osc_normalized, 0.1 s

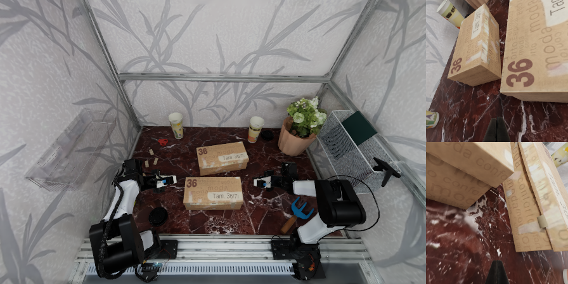R 315 -171 59, 40 78 -48, 77 -1 64, 0. L 262 238 152, 44 -75 -49, -83 -13 -54, 0. Camera -139 61 879, 65 -1 -76, 0 -100 1

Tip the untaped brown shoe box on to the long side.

[0.060, -0.030, 0.000, 0.010, -0.010, -0.005, 1.00, 0.067, -0.020, 0.007, 0.006, -0.009, 0.009, 1.00]
